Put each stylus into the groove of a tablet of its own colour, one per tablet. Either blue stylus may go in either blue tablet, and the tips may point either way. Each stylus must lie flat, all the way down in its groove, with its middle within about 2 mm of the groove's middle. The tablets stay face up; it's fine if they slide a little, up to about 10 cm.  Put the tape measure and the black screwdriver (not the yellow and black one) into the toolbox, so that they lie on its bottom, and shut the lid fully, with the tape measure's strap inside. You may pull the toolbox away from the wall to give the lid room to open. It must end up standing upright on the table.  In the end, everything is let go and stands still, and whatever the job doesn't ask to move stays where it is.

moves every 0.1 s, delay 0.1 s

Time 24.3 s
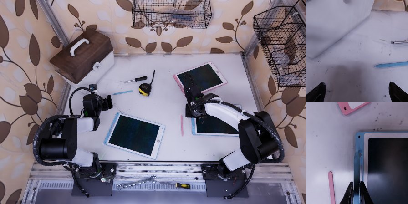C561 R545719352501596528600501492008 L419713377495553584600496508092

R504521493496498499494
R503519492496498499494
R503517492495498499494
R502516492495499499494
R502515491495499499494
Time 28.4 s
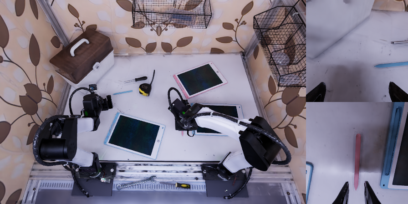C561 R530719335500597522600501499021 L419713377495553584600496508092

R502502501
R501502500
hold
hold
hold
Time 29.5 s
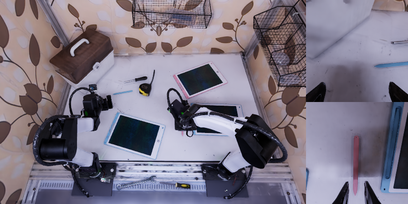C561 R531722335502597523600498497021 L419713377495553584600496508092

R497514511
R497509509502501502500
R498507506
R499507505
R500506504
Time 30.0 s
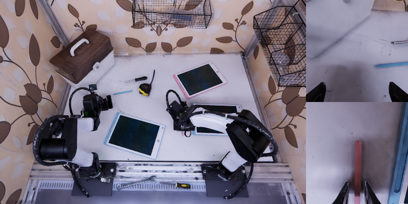C561 R530727337502597523600499496021 L419713377495553584600496508092

R501506502
R502506501
R502506501
R503506500
R503506500
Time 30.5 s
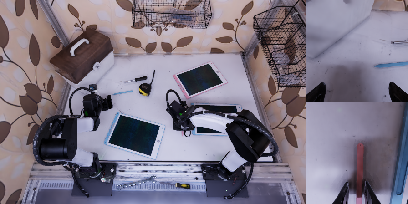C561 R529727338501597524600500496021 L419713377495553584600496508092

R503506500
R503506500
R503506499
R503506499
R503506499
R503506499
R503506499
R503506499499500500493
R503506499499500500493
R504506499498500499489
R504506497498499499490
R504506496497499499493
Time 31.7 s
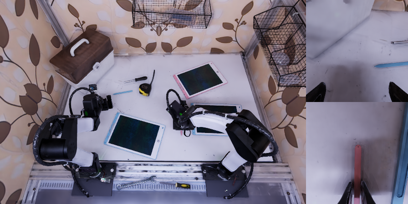C561 R529727339501597526600501495009 L419713377495553584600496508092

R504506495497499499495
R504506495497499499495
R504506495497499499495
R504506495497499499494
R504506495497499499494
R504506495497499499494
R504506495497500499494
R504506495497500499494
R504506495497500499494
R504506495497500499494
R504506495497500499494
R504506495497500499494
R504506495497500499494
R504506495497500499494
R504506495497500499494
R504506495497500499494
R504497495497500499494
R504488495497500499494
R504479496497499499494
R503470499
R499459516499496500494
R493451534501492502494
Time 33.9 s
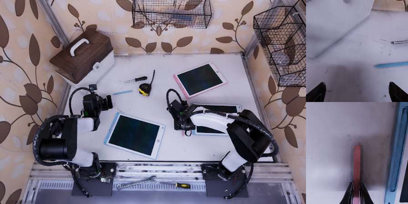C561 R531724339505597522600496496008 L419713377495553584600496508092

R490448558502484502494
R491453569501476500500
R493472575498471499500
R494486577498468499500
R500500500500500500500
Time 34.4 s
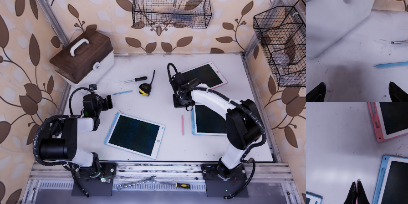C561 R530711366500596527599497511000 L419713377495553584600496508092

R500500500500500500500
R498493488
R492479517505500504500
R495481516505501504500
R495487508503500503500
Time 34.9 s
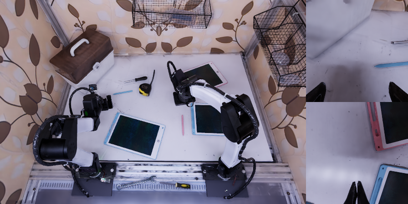C561 R532714368502597524599495513000 L419713377495553584600496508092

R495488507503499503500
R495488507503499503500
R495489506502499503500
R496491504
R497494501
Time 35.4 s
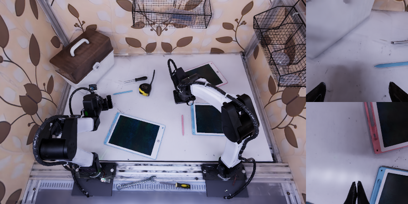C561 R531712370500596526599496513000 L419713377495553584600496508092

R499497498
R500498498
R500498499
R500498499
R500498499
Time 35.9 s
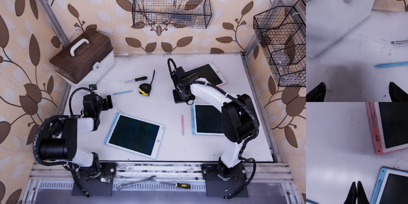C561 R530711370499597526599497514000 L419713377495553584600496508092

R500498500
R500498500
R501490488501501500514
R502482476501502499506
R503483459501507500515
R503490445500511500510
R505511436499515501513
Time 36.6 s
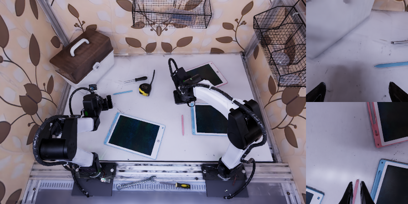C561 R529705363497596529599500513013 L419713377495553584600496508092

R508526435499517502505
R509533448500515502500
R506531464502512502500
R502519487504509502500
R500510498504507501500
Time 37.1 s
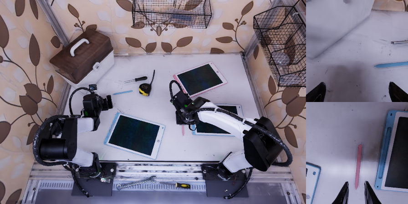C561 R531713339498597525600502502022 L419713377495553584600496508092

R500504505504505501500
R501504504504504500500
R502504502503503499500
R504505501502503498500
R504504500501502498500
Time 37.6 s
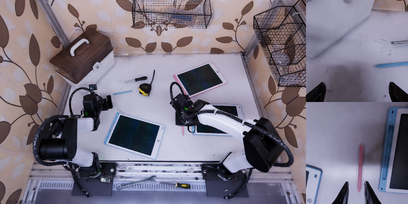C561 R530714340497596528600504498022 L419713377495553584600496508092

R503503500
R501502499
R501502499
hold
hold
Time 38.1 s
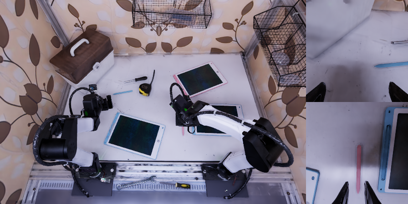C561 R531715340499596529600503496022 L419713377495553584600496508092

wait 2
R500510499
R501520498
R501529498500501500500
R500532499
R498527502
R496521504501501501500
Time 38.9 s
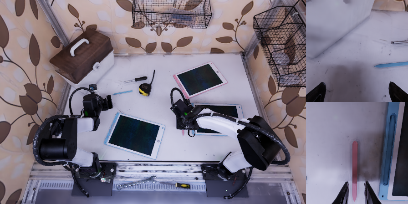C561 R533723338500596527600501496022 L419713377495553584600496508092

R495515505
R496513504
R497510502
R498507501
R499506500
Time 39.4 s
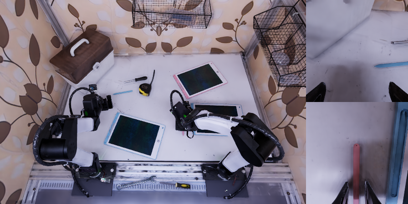C561 R531727339498596530600503495022 L419713377495553584600496508092

R500506499
R501506498
R501506498
R501506498
R501506498
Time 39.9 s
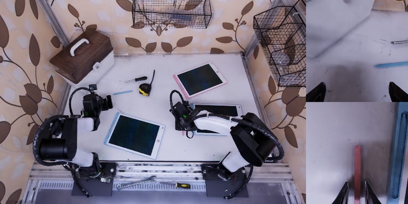C561 R531727339499595530600503495022 L419713377495553584600496508092

R501506498
R501506498
R501506497
R501506497
R501506497
R501506497498501500493
R501506497498501500493
R501506497498500500488
R500506496497500500490
R499506496497499500493
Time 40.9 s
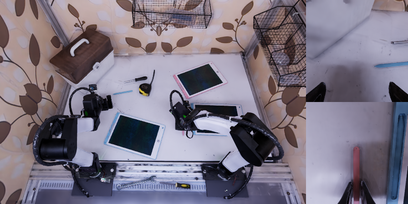C561 R532727340500595532600502494008 L419713377495553584600496508092

R499506495497499500495
R499506495496499501495
R499506495497499501495
R499506495497499501494
R499506496497499500494
R499506496497499500494
R499506495496499501494
R499506495496499501494
R499506495497499501494
R499506496497499500494
R500506496497499500494
R499506495497499500494
R499506495497499501494
R499506495496499501494
R499506495497499501494
R499506495497499500494
R499497496497499500494
R499488495497499501494
R499479497497499501494
R498470499497499501494
R495460516500493501494
R492453534504487502494
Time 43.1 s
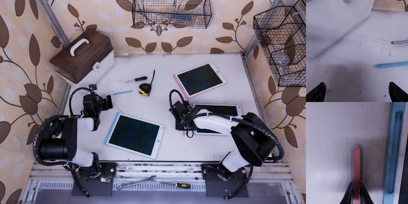C561 R532725339501596528600500495007 L419713377495553584600496508092

R493453559506480502494
R494457573507474500494
R495473583505471498494
R494485584504470498494
R492496584502473500494
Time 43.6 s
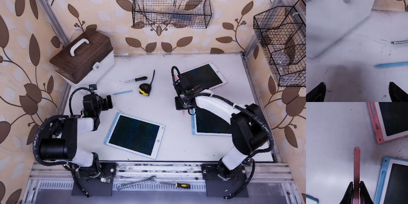C561 R531713369494594534599500516007 L419713377495553584600496508092

R491500584501476501494
R489502573501481503494
R489502561500484503494
R494502536499488503494
R496500520499491503494
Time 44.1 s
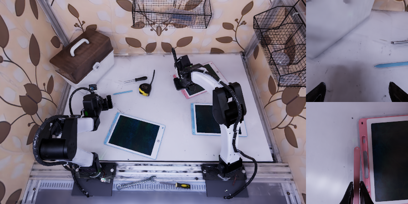C561 R531719398489594533595500531007 L419713377495553584600496508092

R500500506499493502494
R501498504500495502494
R500495505502496503494
R499493505502497503494
R498493505502497503494
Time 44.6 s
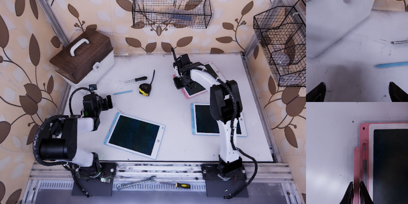C561 R531722400487594531593501536007 L419713377495553584600496508092

R498493504501498502494
R498493503501498502494
R498493503501498502494
R498493503501498502494
R499493504
R498493504
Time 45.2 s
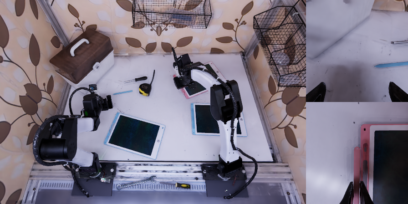C561 R531722400485594531593502537007 L419713377495553584600496508092

R498494503
R499497501
hold
hold
hold
hold
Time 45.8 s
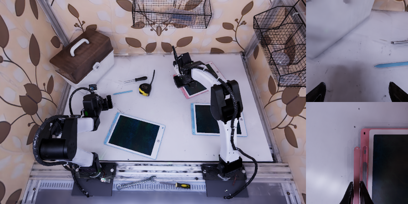C561 R531720401484594532593503538007 L419713377495553584600496508092

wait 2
R503504501
R507509502500499500494
R508513503
R509516503
R507519501
R505521499
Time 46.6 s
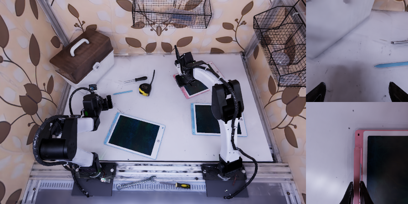C561 R534720403484593533593503538007 L419713377495553584600496508092

R503518498
R501514497
R500512497
R500512496
R500512496
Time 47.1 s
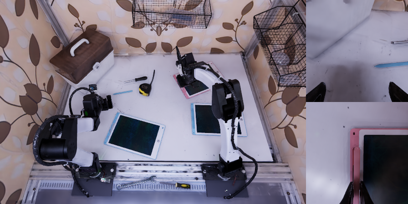C561 R535722403484593533593502538007 L419713377495553584600496508092

R500512496
R500510497
R500506498
R500503499
hold
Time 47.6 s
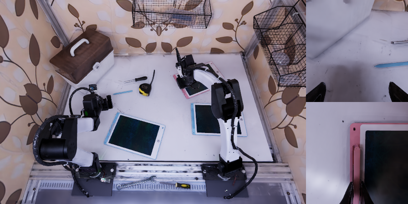C561 R535725402484594531592503538007 L419713377495553584600496508092

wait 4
R498499500
R497499500
R497499500
R497499500
R497499500
R497499500
R497499500
R497499500
hold
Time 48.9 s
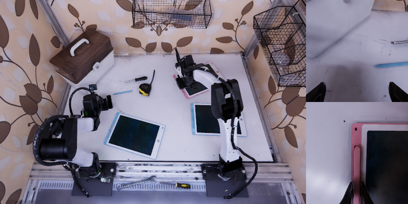C561 R534726402484594531592503539007 L419713377495553584600496508092

R500498501
R501498502
R501498502
R501498502
hold
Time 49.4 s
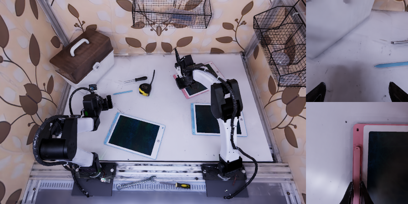C561 R534726402484594531592503539007 L419713377495553584600496508092

hold
hold
R501500500501500500514
R501500500501500500510
R501500500501500500508
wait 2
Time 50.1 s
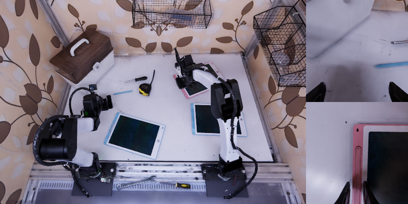C561 R534725402484594531592503539017 L419713377495553584600496508092

hold
hold
hold
R501498500
R501498500
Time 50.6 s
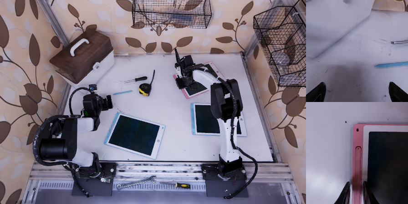C561 R534726402484593532592503539017 L419713377495553584600496508092

R501498500
R501498499
R500498499
R500498499
R500498499
R501498499
R500498499
R500498499
R500498499
R501490499 L506499505497506502500
R501481498 L513499510494512504500
R501469499500501499500 L522497517489522508488
R499457502502502499500 L529498521485531511488
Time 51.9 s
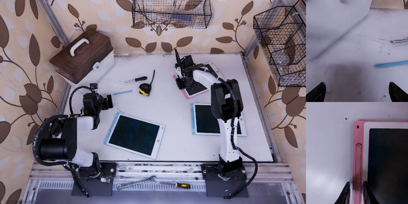C561 R534725401484594530592503539017 L420712379498555583600498504090

R498449507503503499500 L531505517481537513475
R497447508503503499500 L531513509477541515481
R497462505502502499500 L530520501476543516471
R497478500 L529521497475544516481
R497491496 L526521494475545516474
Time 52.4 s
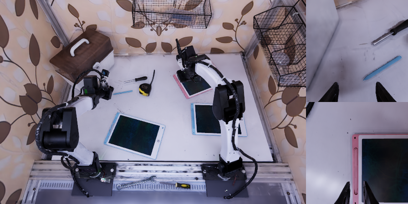C561 R535710403486594532593501537017 L430708392520572567590514459044

R496494499 L524520492476545516484
R495492502 L524521488476546515485
R495492503 L523522485475546515493
R495492504 L521523483474545514500
R496493504 L519523482474543513500
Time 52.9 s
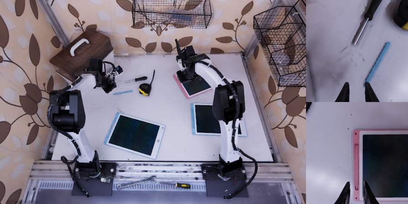C561 R534710402487594531593501537017 L438712398528589537554517417022

R498496503 L516521478476537510500
R500498502 L512519476478530508500
L506515474483520505500
L501510477487512503500
L499508479490507501500
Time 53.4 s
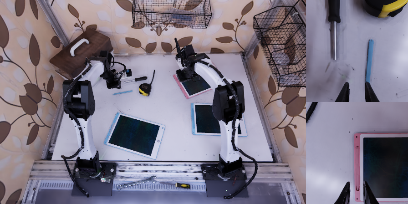C561 R534709402487594532593501536017 L443716398527595513523507403022

L499506485492504501500
L500505489494502500500
L500505491494502500500
L500505492495501500500
L501504494496501500500
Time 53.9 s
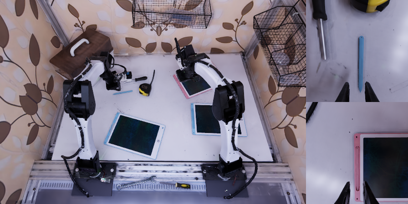C561 R534709402487594532593501536017 L442717395526596508519503402022

L501502496
hold
hold
hold
hold
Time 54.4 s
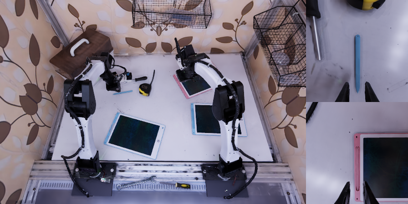C561 R534709402487594532593501536017 L442718394526597505518500402022

hold
L505510501
L509519500
L509524499
L509526497
L505523498
L502518499
L501512499
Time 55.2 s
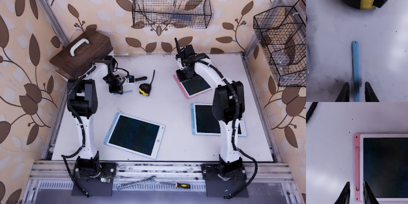C561 R534709402487594532593501536017 L445725394526597504517500401022

L501509498
L501507497
L500507496
L500507495
L500506495
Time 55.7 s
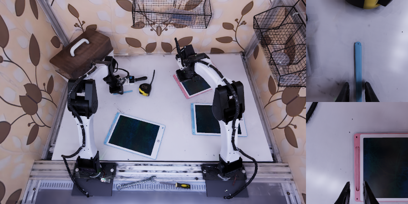C561 R534709402487594532593501536017 L445726394526596506517501401022

L500505496
L501503498
L500503498
L500503497
L500503497
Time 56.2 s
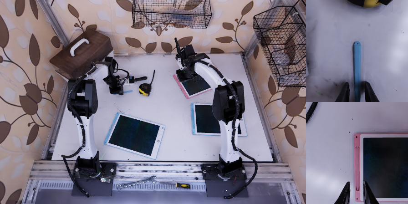C561 R534709402487594532593501536017 L445726394526596505519500402022

L500503497
L500503498
L500503497
L500503497
L500503497
L500503497
L500503497499500500493
L500503498499500500493
L500503496499500500488
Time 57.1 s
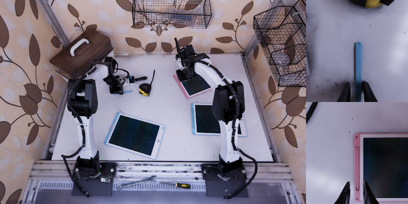C561 R534709402487594532593501536017 L445726394526596506519501402016

L500503496499500500490
L500503496498500500493
L500503496498500500494
L500503497498500500495
L500503498499500500495
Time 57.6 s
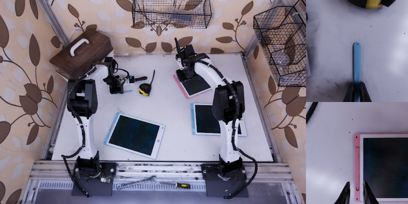C561 R534709402487594532593501536017 L445726394527596507519502402007

L500503498
L500503497
L500503497
L500503496
L500503497
L500503496
L500503496
L500503496
L500503497
L500503496
L500503497
L500503497
L499503497
L500493497
L500483497
L499472496
L499461495499499501493
L496448488502491501493
L494436481506483502493
L491432464508472502493
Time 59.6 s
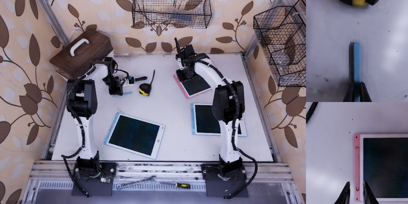C561 R534709402487594532593501536017 L445723389526597501523495403007

L490435453509464503493
L487454445508457502493
L485469443508452502493
L479488442508449501493
L474499442508447500493
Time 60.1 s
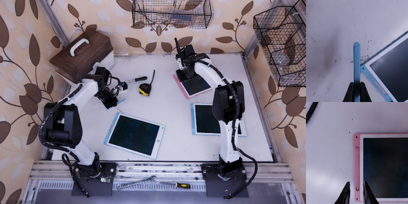C561 R534709402487594532593501536017 L440709360519598511562497422007

L472506453509451500493
L472509463510456500493
L480507486511468501493
L487505500511478501493
L496501514511487501493
